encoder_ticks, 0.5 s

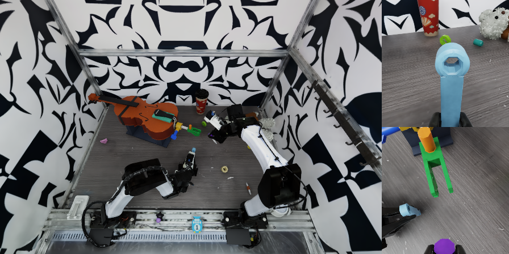R joints 12 88 78 -51 -28 -32, 350 -151 205, 33 55 -77, 79 -60 -9, 15. L joints -65 128 45 72 -48 -6, 301 -59 59, 95 -29 -13, -30 -95 -3, 13. Camera -137 -39 897, 61 -1 -79, 0 -100 1
2184,3052,2935,1468,1732,1681,15,1306,3499,2563,2870,1500,1977,13

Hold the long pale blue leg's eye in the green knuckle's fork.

2183,3052,2935,1468,1732,1681,0,1369,3593,2704,2937,1595,2052,0
